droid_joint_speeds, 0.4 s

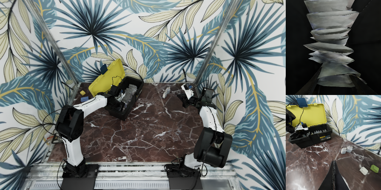R joints -20 85 61 -16 -54 -35, 401 -301 235, 69 62 -38, 67 -74 0, 0. L joints -25 112 82 -36 0 0, 417 110 81, 36 -17 -92, -43 -90 0, 56. Camera -118 -58 894, 62 -1 -78, -1 -100 0

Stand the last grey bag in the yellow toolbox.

[0.00, 0.00, 0.00, 0.00, 0.00, 0.00, 1.00, 0.00, 0.06, 0.01, 0.04, 0.00, 0.00, 0.57]
